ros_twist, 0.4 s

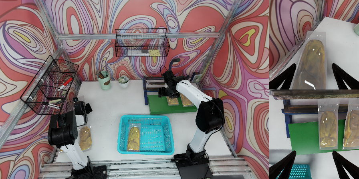R 394 -248 154, 35 -6 -93, -17 -99 1, 92. L 441 399 49, 76 33 -57, 39 -92 0, 92. Camera -142 52 880, 65 -8 -75, -13 -99 -1

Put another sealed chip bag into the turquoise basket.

right_twist: {linear: {x: 0.042, y: -0.082, z: -0.025}, angular: {x: -0.04, y: -0.01, z: 0.00}}
right_gripper: {position: 0.092}
left_twist: {linear: {x: 0.000, y: 0.000, z: 0.000}, angular: {x: 0.00, y: 0.00, z: 0.00}}
left_gripper: {position: 0.092}
